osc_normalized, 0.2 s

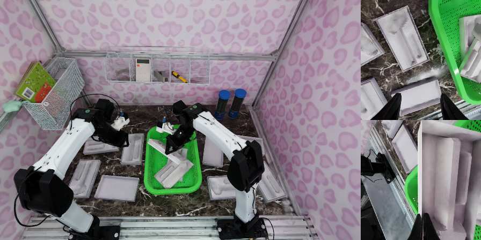R 270 -3 211, -24 55 -80, 64 -53 -56, 1. L 329 204 202, 18 -22 -96, -40 -91 14, 53. Camera -109 -32 876, 64 -4 -77, -5 -100 1

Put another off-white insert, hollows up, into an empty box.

[-0.070, 0.057, 0.028, 0.187, 0.172, -0.118, 1.00, -0.063, -0.084, 0.095, -0.100, 0.038, 0.172, -0.19]
